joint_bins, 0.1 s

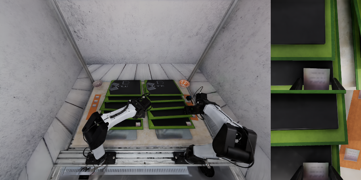R joints -16 85 57 -44 -7 -18, 313 -375 91, 34 2 -94, 5 -100 0, 41. L joints -49 103 78 -52 -14 -44, 283 43 97, 33 0 -94, -5 -100 -1, 41. Camera -59 61 801, 66 0 -75, 0 -100 -1

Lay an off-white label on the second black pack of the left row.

128 128 128 128 128 128 82 128 128 128 128 128 128 83
